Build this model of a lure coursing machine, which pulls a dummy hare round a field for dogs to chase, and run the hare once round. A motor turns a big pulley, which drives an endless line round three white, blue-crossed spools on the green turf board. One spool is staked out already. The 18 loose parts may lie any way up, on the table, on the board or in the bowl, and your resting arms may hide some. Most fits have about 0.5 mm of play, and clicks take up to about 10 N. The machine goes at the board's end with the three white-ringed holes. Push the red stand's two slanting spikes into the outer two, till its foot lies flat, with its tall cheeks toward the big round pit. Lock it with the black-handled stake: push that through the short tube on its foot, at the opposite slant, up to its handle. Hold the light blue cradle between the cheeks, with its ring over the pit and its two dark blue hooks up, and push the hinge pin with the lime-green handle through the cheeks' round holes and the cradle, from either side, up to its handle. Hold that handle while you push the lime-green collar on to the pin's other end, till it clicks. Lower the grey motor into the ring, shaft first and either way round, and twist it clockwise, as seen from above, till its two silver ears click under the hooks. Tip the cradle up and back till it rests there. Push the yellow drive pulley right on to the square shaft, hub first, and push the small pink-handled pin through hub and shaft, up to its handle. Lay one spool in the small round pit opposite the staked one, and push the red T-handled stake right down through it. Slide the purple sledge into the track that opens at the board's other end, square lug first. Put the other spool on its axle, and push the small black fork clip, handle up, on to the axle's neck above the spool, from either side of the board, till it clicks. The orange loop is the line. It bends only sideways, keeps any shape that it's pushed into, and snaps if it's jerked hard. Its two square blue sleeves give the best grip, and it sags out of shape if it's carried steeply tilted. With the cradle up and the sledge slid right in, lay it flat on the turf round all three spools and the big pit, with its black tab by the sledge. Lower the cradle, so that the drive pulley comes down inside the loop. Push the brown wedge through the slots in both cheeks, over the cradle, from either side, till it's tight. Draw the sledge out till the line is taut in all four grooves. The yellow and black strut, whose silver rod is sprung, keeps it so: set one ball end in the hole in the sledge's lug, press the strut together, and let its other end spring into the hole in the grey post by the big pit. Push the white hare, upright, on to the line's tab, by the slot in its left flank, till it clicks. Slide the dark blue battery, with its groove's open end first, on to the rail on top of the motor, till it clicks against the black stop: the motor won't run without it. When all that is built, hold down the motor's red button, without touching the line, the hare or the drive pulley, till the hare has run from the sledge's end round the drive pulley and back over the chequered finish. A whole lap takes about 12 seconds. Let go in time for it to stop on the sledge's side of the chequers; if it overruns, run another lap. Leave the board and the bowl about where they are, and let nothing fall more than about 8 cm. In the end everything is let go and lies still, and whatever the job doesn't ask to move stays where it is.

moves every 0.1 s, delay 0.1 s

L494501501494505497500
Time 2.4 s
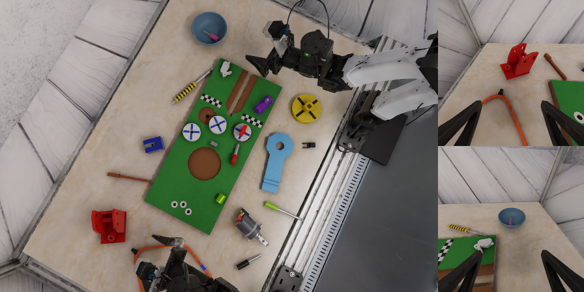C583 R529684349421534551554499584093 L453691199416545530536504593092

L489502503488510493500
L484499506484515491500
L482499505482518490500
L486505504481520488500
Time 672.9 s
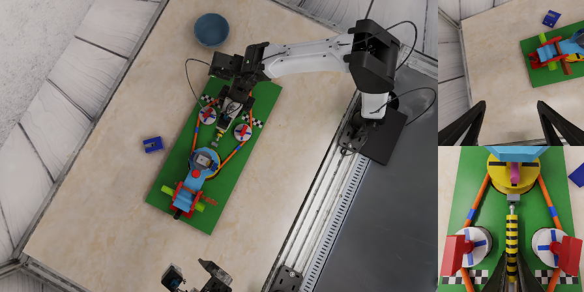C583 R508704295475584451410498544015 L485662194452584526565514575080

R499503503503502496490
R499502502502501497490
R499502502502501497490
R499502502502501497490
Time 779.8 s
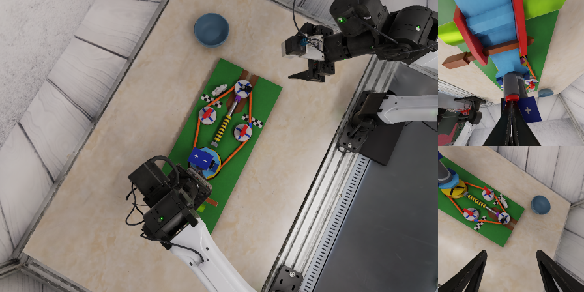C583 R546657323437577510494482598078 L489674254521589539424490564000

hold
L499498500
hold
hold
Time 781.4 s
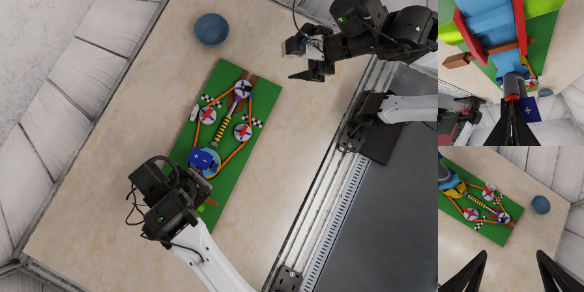C583 R546657323437577510494482598078 L489674254521589540424490564000

hold
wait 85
L502492498499500498500
L504483496498500498500
L502476498
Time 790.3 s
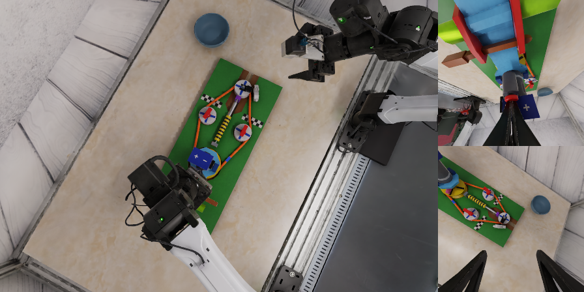C583 R546657323437577510494482598078 L489672254520589540424489564000

L501477500499500499500
L501489500498500497500
L503503498497500496500
L503512498496500495500
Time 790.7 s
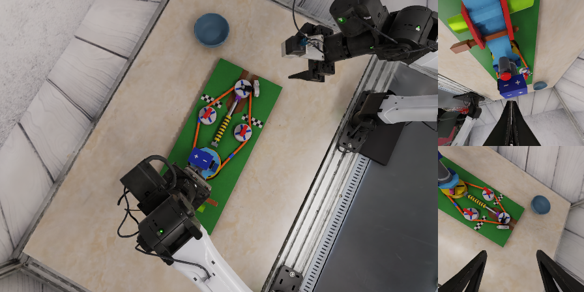C583 R546657323437577510494482598078 L488661254517589543424484563000

L503513500496500496500
L502513501497500496500
L501513501497500496500
L500510501498500497500
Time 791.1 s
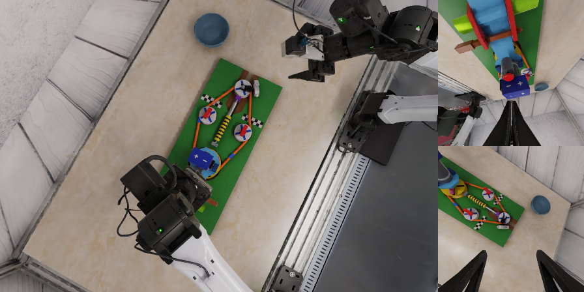C583 R546657323437577510494482598078 L489662254519589541424487563000

L501506501
hold
L502498500
L502498500
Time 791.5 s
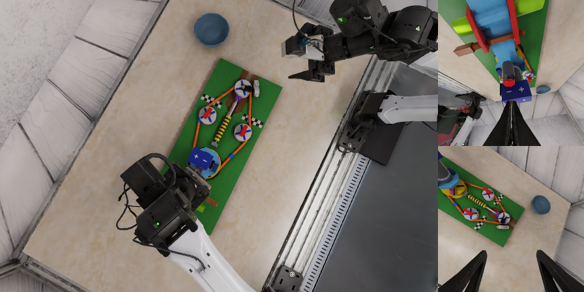C583 R546657323437577510494482598078 L489665254520590539424490564000

L501498500
hold
hold
hold
hold
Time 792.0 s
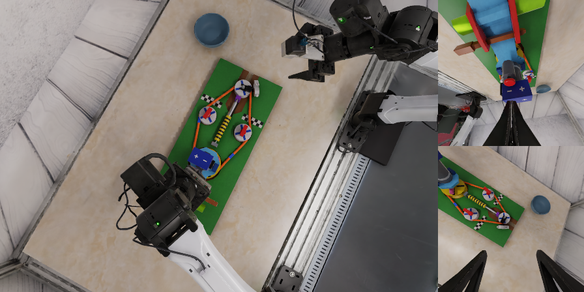C583 R546657323437577510494482598078 L489665254521590539424490564000

L497497487502503508500
L494495474503505515500
L496493461503506519500
L491484458506506523500
L490483457506506524500
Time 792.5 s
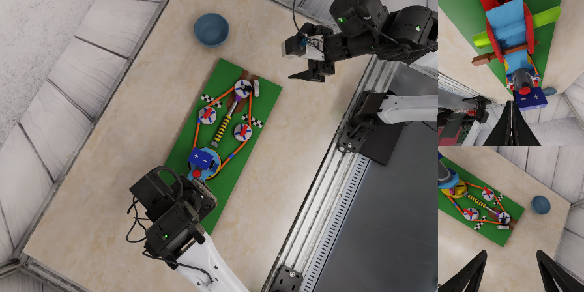C583 R546657323437577510494482598078 L492667245518591537427487567000

L489489473504505519500
L490494473502505518500
L490497470501505518500
L494499459499505519500
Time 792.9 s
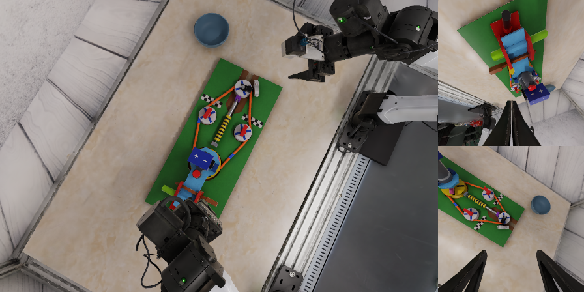C583 R546657323437577510494482598078 L492664235508591540432476569000

L492493469500504517500
L492491471500504518500
L492495468499505518500
L494499458498505519500
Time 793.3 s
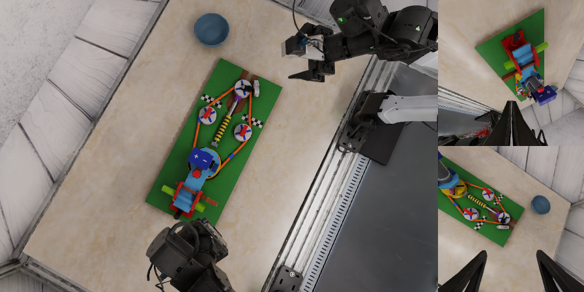C583 R546657323437577510494482598078 L494665223498592538439469573000

L494496454497504520500
L494494457497504520500
L494495462496504519500
L492497474496504515500
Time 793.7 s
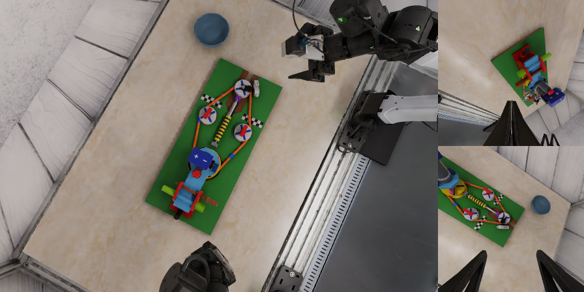C583 R546657323437577510494482598078 L496666209487592537445463575000

L492498478496503513500
L492498481497503512500
L493499480497502511500
L493496482497501511500
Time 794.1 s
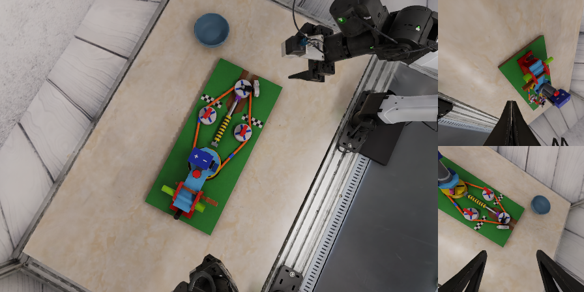C583 R546657323437577510494482598078 L496666202481592534450461577000

L492496487498501510500
L492497489498501509500
L493498489498500509500
L493497489498500509500
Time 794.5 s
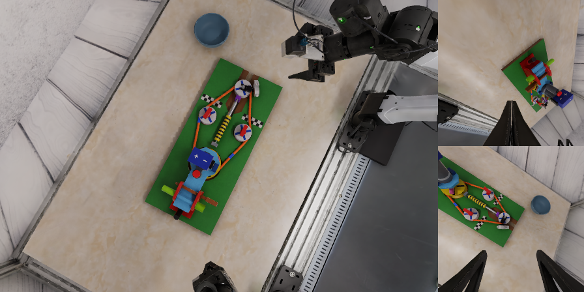C583 R546657323437577510494482598078 L497666198478592533453460578000

L493497488498500509500
L491496488498499509500
L491497491498499507500
L491496495498500507500
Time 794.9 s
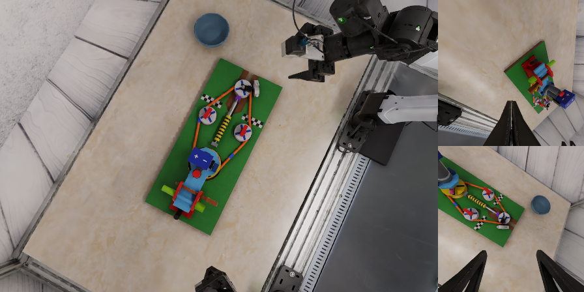C583 R546657323437577510494482598078 L498667196475591532454459579000

L491496497499500506500
L491496497499500506500
L492496497499499506500
L492496497499499506500
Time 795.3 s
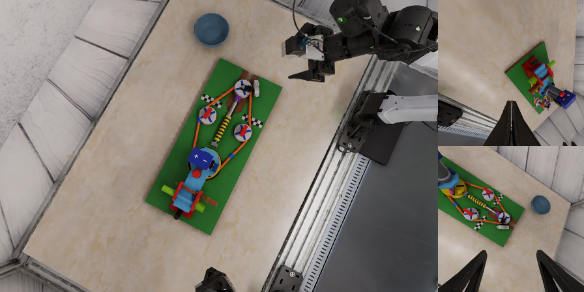C583 R546657323437577510494482598078 L497667195474591532455459579000

L493497497499499505500
L494497498500500504500
L496499499
hold
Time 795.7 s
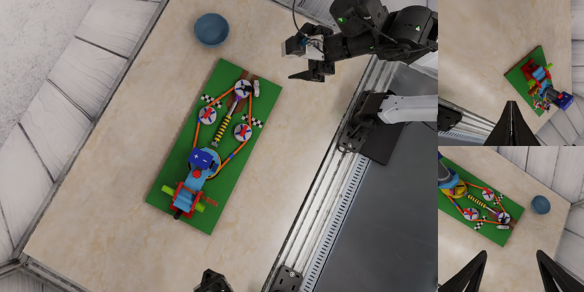C583 R546657323437577510494482598078 L496666195470590531456458579000

hold
hold
hold
L501500501500500499540
L501500501500500499540
